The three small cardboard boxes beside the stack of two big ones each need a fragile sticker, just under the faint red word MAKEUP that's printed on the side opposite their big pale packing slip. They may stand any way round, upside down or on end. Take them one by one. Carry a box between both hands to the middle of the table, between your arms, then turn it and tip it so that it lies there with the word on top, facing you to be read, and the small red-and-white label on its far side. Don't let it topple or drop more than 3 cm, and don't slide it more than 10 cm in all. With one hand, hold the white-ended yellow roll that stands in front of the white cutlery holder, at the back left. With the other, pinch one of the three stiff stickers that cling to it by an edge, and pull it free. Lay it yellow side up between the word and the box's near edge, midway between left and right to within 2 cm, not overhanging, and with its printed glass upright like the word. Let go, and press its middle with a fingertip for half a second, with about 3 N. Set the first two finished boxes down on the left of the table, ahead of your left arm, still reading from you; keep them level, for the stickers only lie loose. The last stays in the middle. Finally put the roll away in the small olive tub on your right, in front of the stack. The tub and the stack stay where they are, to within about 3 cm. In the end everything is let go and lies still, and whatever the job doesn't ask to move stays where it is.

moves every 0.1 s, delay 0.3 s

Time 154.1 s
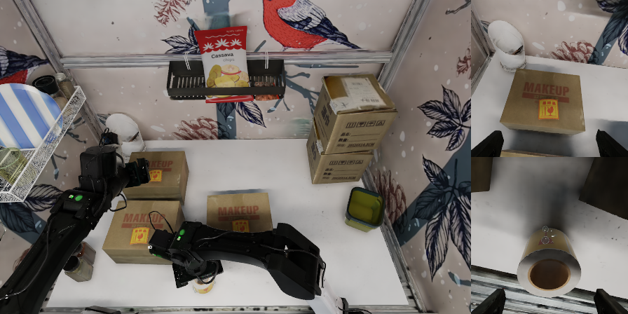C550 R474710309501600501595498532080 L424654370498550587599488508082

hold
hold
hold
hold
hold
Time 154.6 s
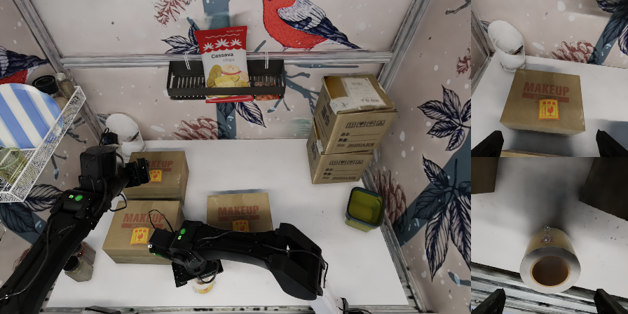C550 R474708310500600501595500532080 L424654370498550587599488508082

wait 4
R497507501500501501500
R494512503500501502500
R495520503
R497526502500501500500
R500528501
R500527501
R500525501499501498500
R501523501499501497500
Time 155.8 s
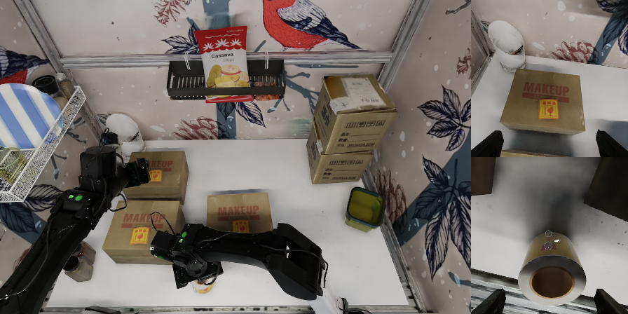C550 R474713310499600502595501532080 L424654370498550587599488508082

R501519501499501497500
R502518501499501497500
R503516501499501496500
R503515501498501496500
R503514501498501496500
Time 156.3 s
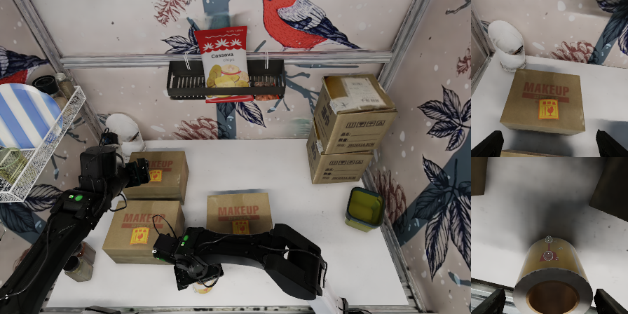C550 R474716310497600502595502532080 L424654370498550587599488508082

R502514501498501496500
R502512500499500497500
R500506500499500499476
R499500500500500500476
R499499500500500501486
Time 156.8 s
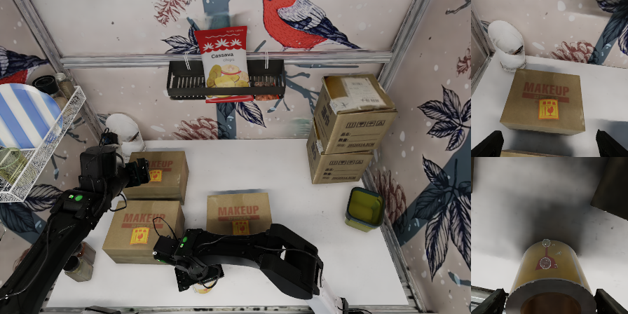C550 R475720309501600501595499532080 L424654370498550587599488508082

R499499500500500501486
R499499500500500501486
R505492499499500498490
R510485497498500495490
R504470498499497498490
R497456500500493502490
R509452500499486503490
R527452499499480503490
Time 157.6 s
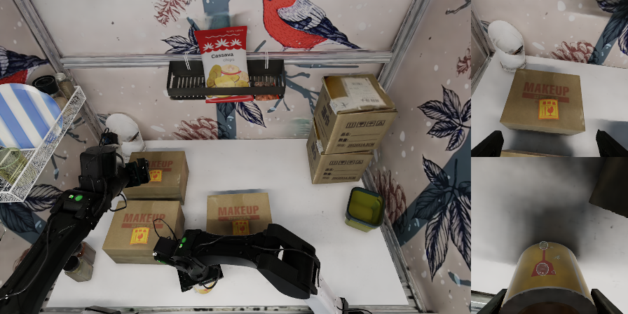C550 R476718309504600500594497533071 L424654370498550587599488508082

R555453496497477501490
R575455495496475499490
R585465494495476497490
R587473493494477497490
R588482495494477497490
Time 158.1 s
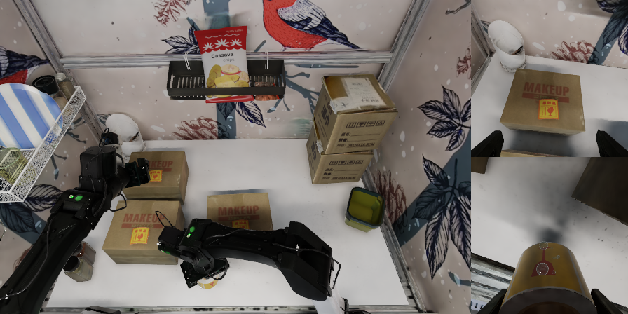C550 R486705310501600499587500550071 L424654370498550587599488508082

R587485498494477498490
R584486505496479500490
R580486510497480502490
R573487515498482503490
R568488518498482503490
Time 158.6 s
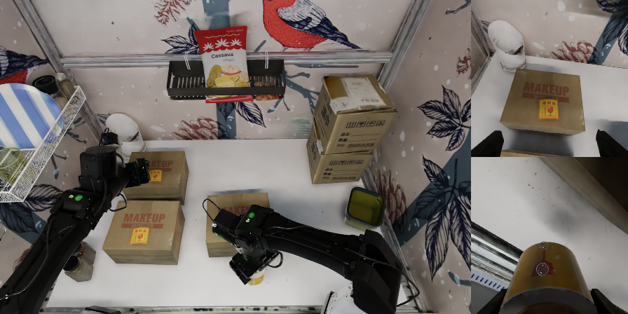C550 R520698312505600494575500566071 L424654370498550587599488508082

R563489521499482502490
R560489523499482502490
R561488527500483501490
R561484533501484501490
R562483540501485500490
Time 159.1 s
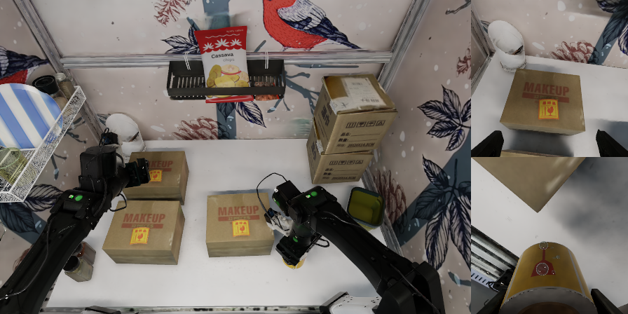C550 R549694323501600493570504571071 L424654370498550587599488508082

R562485543501486500490
R561488544500485500490
R560489544500485500490
R558492546501482501490
R558495546501481502490
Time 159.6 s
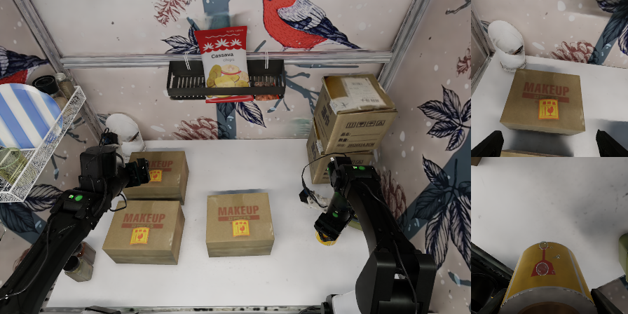C550 R576690340501600494567503574071 L424654370498550587599488508082

R558500545501479503490
R558504545502478503490
R551507539503480503490
R543507534505482503490
R523509520504487502490
